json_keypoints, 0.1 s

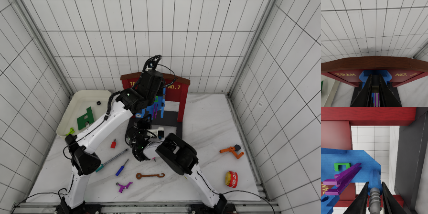R 437 -7 127, 92 -38 0, 0 0 -100, 26. L 473 -34 361, 93 -10 -36, -11 -99 -1, 13. Camera -120 -62 880, 64 0 -76, 0 -100 0
{"right": {"points": [325.8, 39.1, 127.1, 436.8, -6.7, 149.6, 436.7, -6.6, 103.8]}, "left": {"points": [361.9, -22.4, 404.4, 471.3, -51.1, 361.1, 475.0, -17.9, 361.4]}}

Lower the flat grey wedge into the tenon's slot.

{"right": {"points": [326.1, 38.9, 126.9, 437.2, -6.8, 157.9, 436.9, -6.8, 94.9]}, "left": {"points": [361.9, -22.4, 404.4, 470.1, -61.7, 361.0, 476.2, -7.3, 361.5]}}
